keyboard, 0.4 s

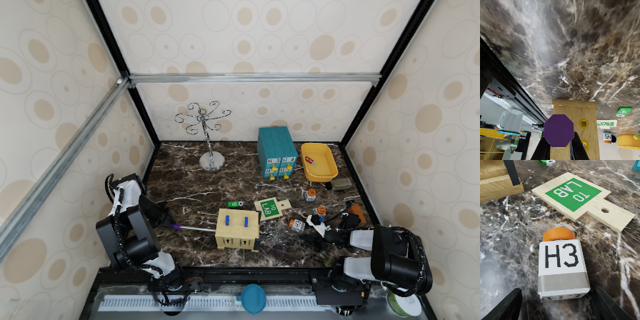R 287 863 327, -76 50 41, 49 2 87, 66. L -264 760 310, 50 86 -13, 10 9 99, 17. Camera 883, 0 76 65, 100 -1 0

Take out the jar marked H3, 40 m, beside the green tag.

L> d7 r1 w3 x17
